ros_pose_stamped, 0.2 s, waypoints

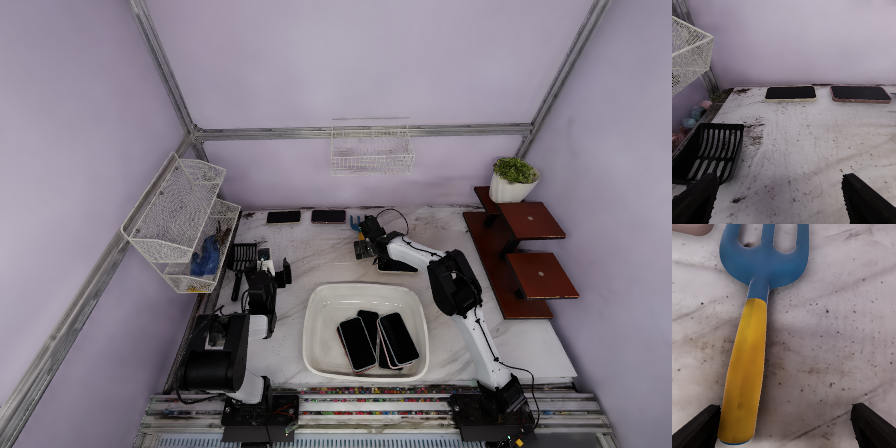R 527 -33 24, 59 4 -81, 16 -98 7, 88. L 392 315 133, 96 11 -24, 9 -99 -6, 89. Camera -130 83 911, 66 2 -75, 0 -100 -2
right_pose: {position: {x: 0.5270, y: -0.0331, z: 0.0241}, orientation: {x: 0.946, y: 0.086, z: 0.311, w: 0.007}}
right_gripper: {position: 0.0882}
left_pose: {position: {x: 0.3924, y: 0.3152, z: 0.1326}, orientation: {x: -0.788, y: -0.019, z: -0.613, w: 0.052}}
left_gripper: {position: 0.0890}

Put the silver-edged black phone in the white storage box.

right_pose: {position: {x: 0.5152, y: -0.0512, z: 0.0753}, orientation: {x: 0.913, y: 0.287, z: 0.291, w: -0.020}}
right_gripper: {position: 0.0890}
left_pose: {position: {x: 0.3924, y: 0.3152, z: 0.1328}, orientation: {x: -0.788, y: -0.019, z: -0.613, w: 0.052}}
